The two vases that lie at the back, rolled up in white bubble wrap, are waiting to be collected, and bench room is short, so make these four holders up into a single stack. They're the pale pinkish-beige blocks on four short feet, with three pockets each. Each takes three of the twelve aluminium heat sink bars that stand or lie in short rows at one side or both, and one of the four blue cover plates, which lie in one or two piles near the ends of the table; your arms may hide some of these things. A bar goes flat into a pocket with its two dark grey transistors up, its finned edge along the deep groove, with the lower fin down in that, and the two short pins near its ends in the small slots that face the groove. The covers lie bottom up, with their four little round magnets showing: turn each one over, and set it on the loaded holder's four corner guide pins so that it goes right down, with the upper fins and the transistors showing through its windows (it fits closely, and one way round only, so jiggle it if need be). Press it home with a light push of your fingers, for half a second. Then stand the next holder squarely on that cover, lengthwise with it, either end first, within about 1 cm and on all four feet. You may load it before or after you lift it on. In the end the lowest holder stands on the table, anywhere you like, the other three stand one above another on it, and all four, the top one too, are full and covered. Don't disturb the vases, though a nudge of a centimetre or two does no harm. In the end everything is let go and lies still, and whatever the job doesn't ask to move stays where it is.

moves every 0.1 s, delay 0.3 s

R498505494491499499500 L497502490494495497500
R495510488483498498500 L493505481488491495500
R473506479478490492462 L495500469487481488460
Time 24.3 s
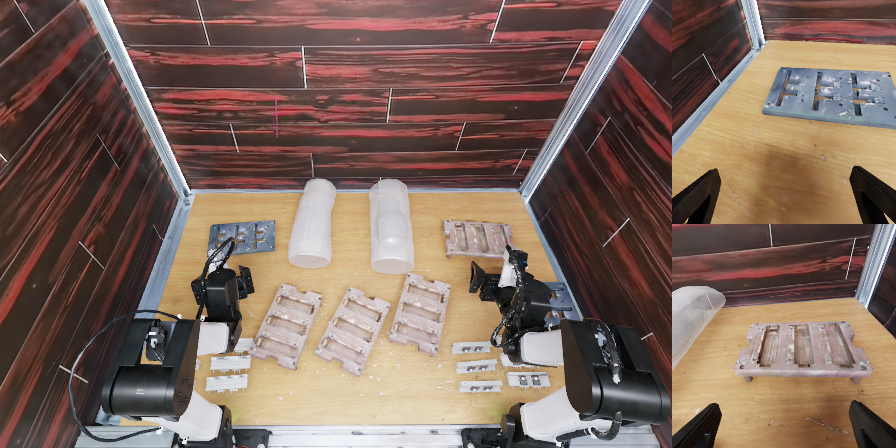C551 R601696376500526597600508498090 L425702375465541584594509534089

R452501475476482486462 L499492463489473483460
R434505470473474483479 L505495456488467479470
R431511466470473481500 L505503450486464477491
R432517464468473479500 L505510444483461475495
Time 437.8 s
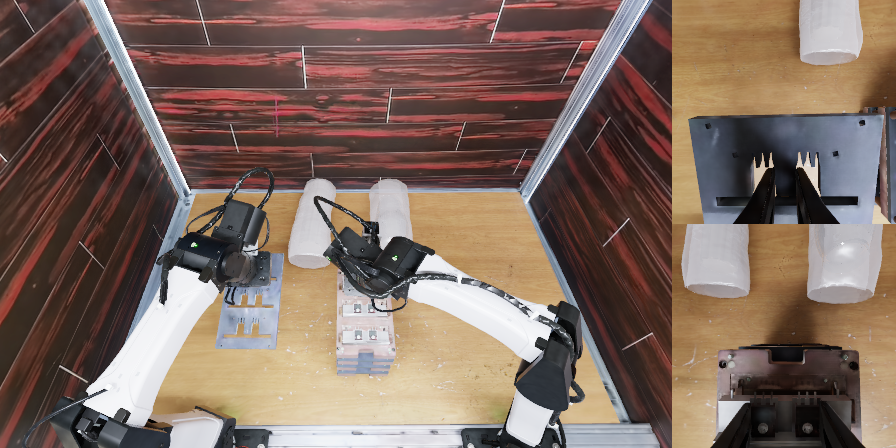C551 R517672350494587549600508500044 L458664351500589545600500498012

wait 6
R501504500
R501507501
R501509501
R500511501
R499512500
R499511500
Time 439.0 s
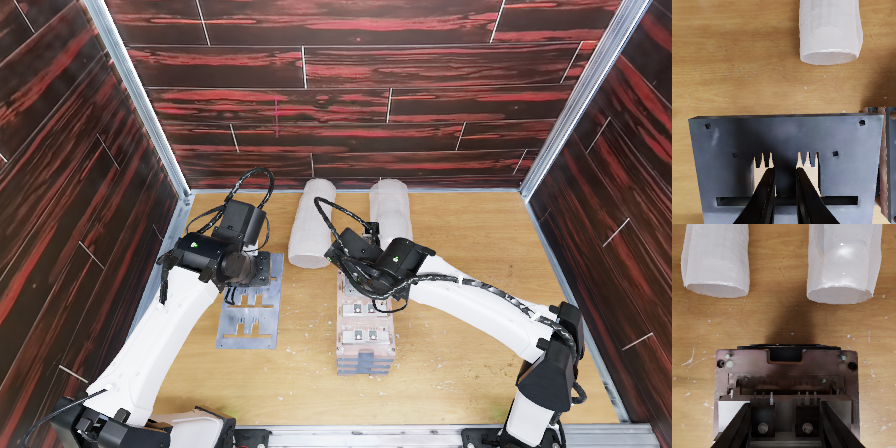C551 R518673350494587550600507500044 L458664351500589545600500498012

R499509500
R499506499
R499505499
R499505499
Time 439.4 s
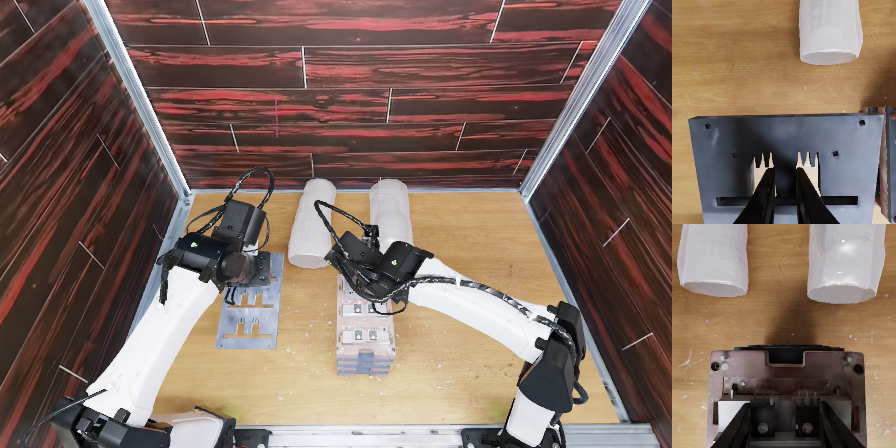C551 R518675350494586550600507500044 L458664351500589545600500498012

R500504499
R499504499
R499504499
R499504499
R500504499
R500504499
R499503499
R499504499
R499503499
R500503499
R500503499
R499503499
R499503499
R500503499
R500503500
R500503500
R500503499
R500503499
R500501499499500499519
R501499499499500499519
R501498500499500499518
R502496500
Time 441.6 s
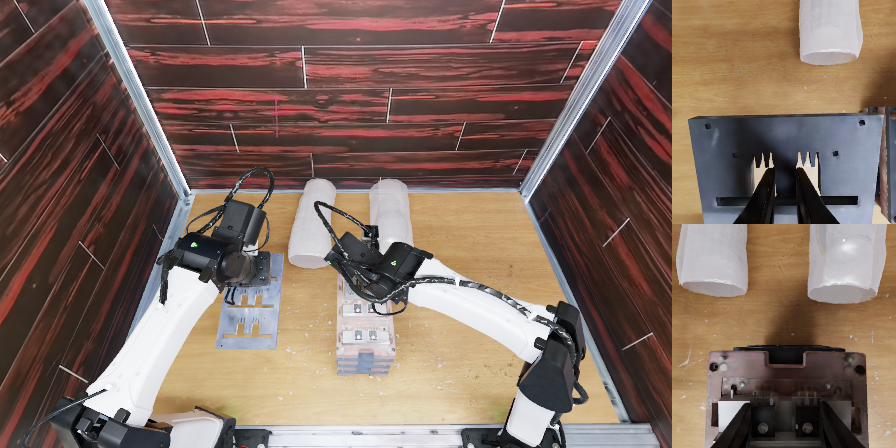C551 R517675350494586550600507500044 L458664351500589545600500498012

R502489500
R502483500499500497500
R503478501500500498500
R503475501501501500500
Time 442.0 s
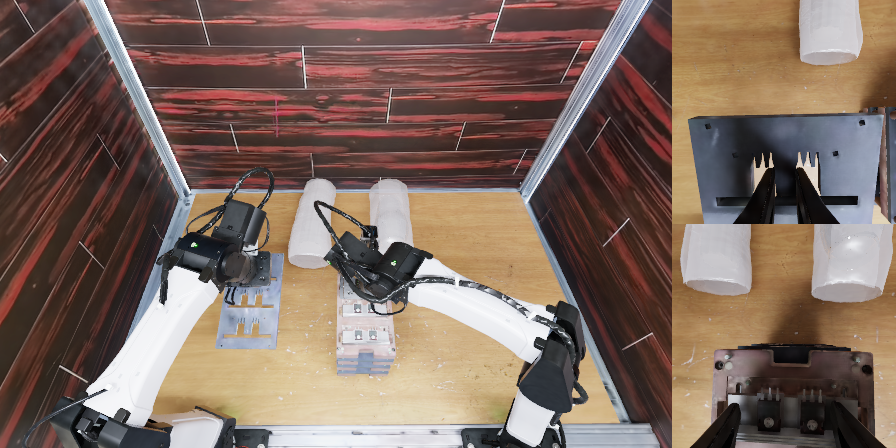C551 R517675350492587549600509501062 L458664351500589545600500498012

R504465502503497501500
R504456504504493501500
R527463508506488500500 L512498494496496500490
R551475510506484499500 L523497489493491501490
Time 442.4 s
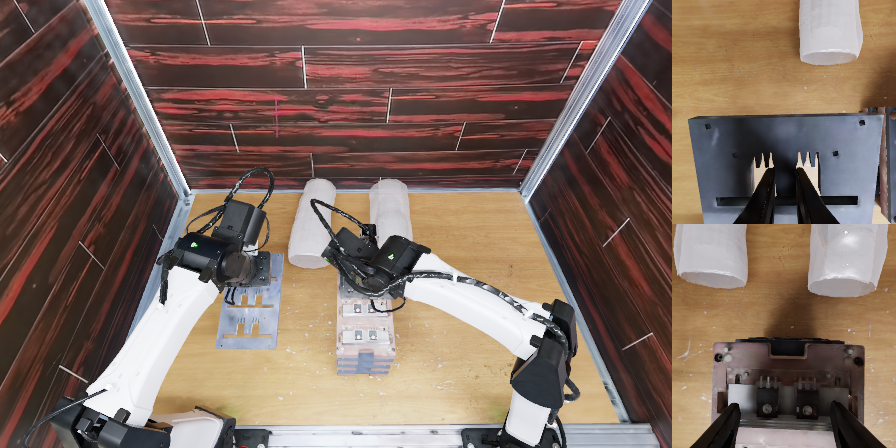C551 R517673349495589545600505501062 L458664351500589545600500498012

R575488508506482497500 L547492486490491502490
R579485508508480500500 L560491485489490503490
R574484509510480502500 L567495479489491503490
R572488510510480501500 L567501473489491504490
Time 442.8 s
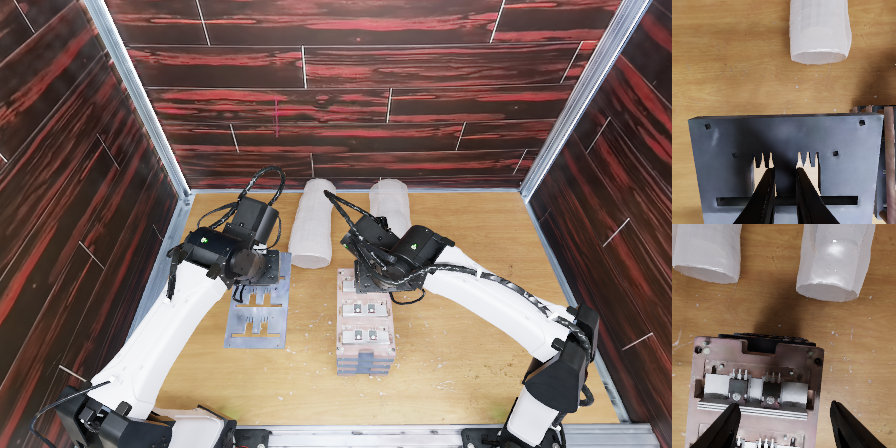C551 R528670349494591542599502510062 L465662350501590543600500498012

R563490512510486500500 L557508468489493504490
R555490512509492500500 L551512470491495504490
R529486511510494500500 L533515480493495505490
R509484509510494501500 L522515490495496506490
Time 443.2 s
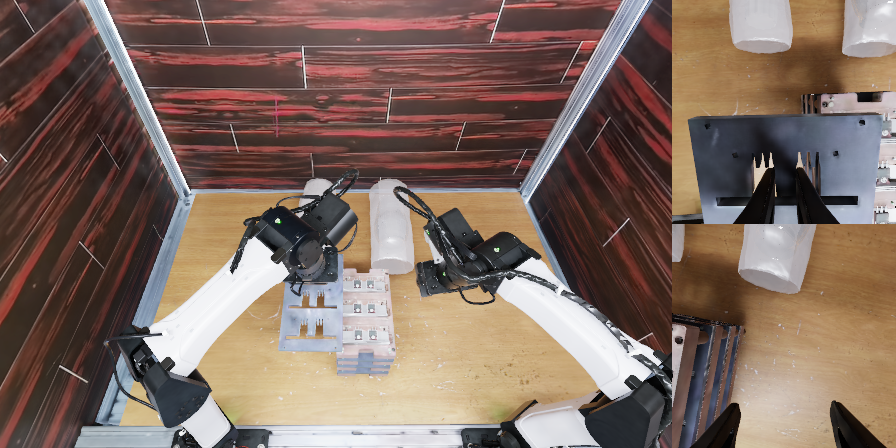C551 R558672350490591540598502520062 L494659346503593536600498497012

R496483508510494501500 L510514500496496506490
R496482508509496501500 L504512505497497506490
R498481508509498501500 L500511506497498506490
R498481508509498501500 L500510507498498506490
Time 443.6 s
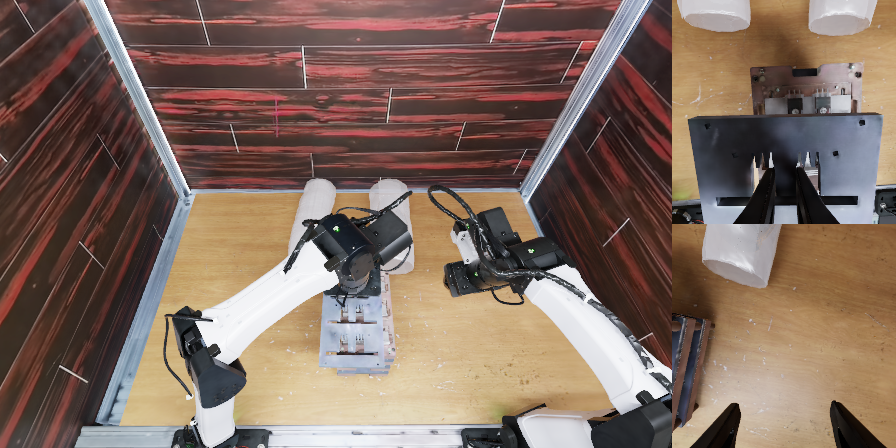C551 R570673351490591540597501522062 L510662340503595531600498497012

R498482508509499501500 L500511507498498506490
R499485507507499501500 L500512508498498506490
R499489505505500501500 L499513508498498506490
R499494504 L499512509498498506490
